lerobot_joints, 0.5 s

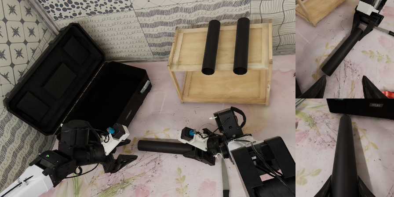R joints 24 115 56 5 -55 -48, 322 -16 33, -1 88 -47, 100 -1 -3, 37. L joints -17 64 41 -25 25 28, 267 145 140, 43 -60 -67, -82 -58 0, 61. Camera 0 -205 866, 50 36 -79, 19 -93 -30
{"right_j1.pos": 24.1, "right_j2.pos": 114.7, "right_j3.pos": 56.0, "right_j4.pos": 4.7, "right_j5.pos": -54.8, "right_j6.pos": -47.6, "right_grip.pos": 40, "left_j1.pos": -17.1, "left_j2.pos": 64.1, "left_j3.pos": 40.8, "left_j4.pos": -25.2, "left_j5.pos": 25.3, "left_j6.pos": 28.0, "left_grip.pos": 65}

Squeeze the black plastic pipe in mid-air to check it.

{"right_j1.pos": 23.9, "right_j2.pos": 116.9, "right_j3.pos": 55.3, "right_j4.pos": 7.6, "right_j5.pos": -55.5, "right_j6.pos": -48.3, "right_grip.pos": 71, "left_j1.pos": -41.3, "left_j2.pos": 56.9, "left_j3.pos": 29.9, "left_j4.pos": -6.5, "left_j5.pos": -25.9, "left_j6.pos": -14.6, "left_grip.pos": 65}
